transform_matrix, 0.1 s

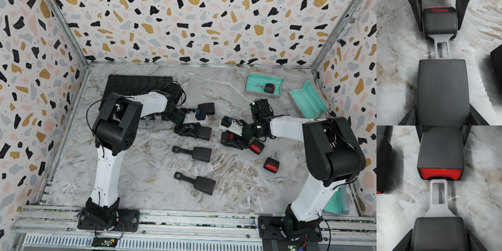R 328 -110 14, 11 66 -74, 98 -18 -2, 51. L 353 13 17, -18 -74 -65, -98 21 3, 48. Camera -94 32 823, 51 2 -86, 5 -100 0
right matrix: 0.145 0.983 0.109 0.328 0.727 -0.181 0.663 -0.110 0.672 -0.017 -0.741 0.014; gripper: 0.051
left matrix: -0.109 -0.978 -0.177 0.353 -0.640 0.205 -0.740 0.013 0.760 0.032 -0.649 0.017; gripper: 0.048

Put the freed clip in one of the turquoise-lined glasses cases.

right matrix: 0.143 0.982 0.119 0.329 0.732 -0.186 0.656 -0.111 0.667 -0.007 -0.745 0.016; gripper: 0.010
left matrix: -0.067 -0.979 -0.194 0.344 -0.717 0.182 -0.673 0.026 0.694 0.094 -0.714 -0.008; gripper: 0.005
